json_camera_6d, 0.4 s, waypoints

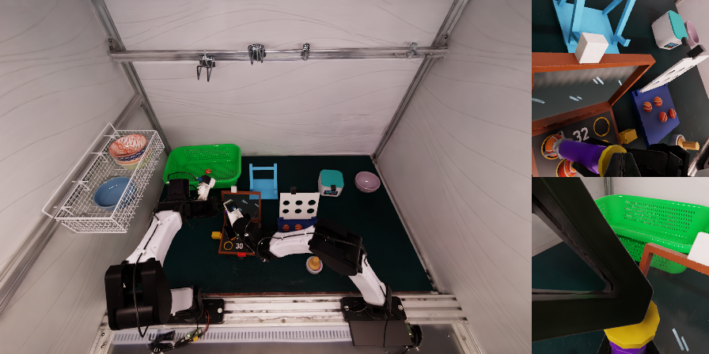R -147 148 854, -57 -42 71, 81 -45 38, 21. L -156 110 811, 69 2 73, 72 -18 -67, 0. Camera 874, -1 -65 -76
{"right": {"position": [-0.147, 0.148, 0.854], "rotation": [-0.156, -0.787, -0.597, 0.807, -0.451, 0.382], "gripper": 0.021}, "left": {"position": [-0.156, 0.110, 0.811], "rotation": [-0.120, -0.984, 0.135, 0.718, -0.180, -0.673], "gripper": 0.000}}

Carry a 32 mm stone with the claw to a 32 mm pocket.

{"right": {"position": [-0.153, 0.143, 0.849], "rotation": [-0.141, -0.788, -0.599, 0.811, -0.439, 0.387], "gripper": 0.000}, "left": {"position": [-0.161, 0.105, 0.808], "rotation": [-0.123, -0.982, 0.146, 0.719, -0.189, -0.669], "gripper": 0.000}}
